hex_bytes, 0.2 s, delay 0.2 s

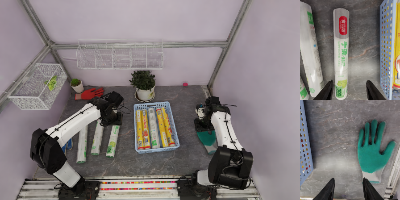R 289 738 394, -3 98 20, 99 1 11, 46. L -203 721 423, 1 97 24, 100 -1 0, 55. Camera 879, 0 77 63, 100 0 0

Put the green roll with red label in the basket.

8008008008008008008258007AF7EF8167FA7FD68F
